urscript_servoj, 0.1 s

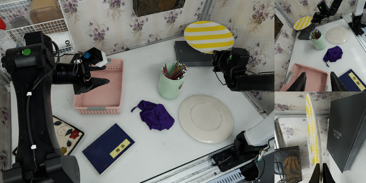R joints -18 92 38 37 1 90, 429 -427 150, 92 -27 -28, -26 8 -96, 4. L joints -6 103 117 -89 59 89, 327 129 340, 8 -86 -50, -96 7 -28, 42. Camera -50 161 779, 53 -20 -83, -36 -93 0
servoj([-0.3098, 1.5996, 0.6581, 0.6382, 0.0119, 1.5665]) # right
rq_move(242) # right
servoj([-0.1054, 1.8018, 2.0483, -1.5462, 1.0265, 1.5597]) # left
rq_move(134) # left

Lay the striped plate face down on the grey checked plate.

servoj([-0.3071, 1.6060, 0.6504, 0.6682, 0.0148, 1.5639]) # right
rq_move(255) # right
rq_move(135) # left
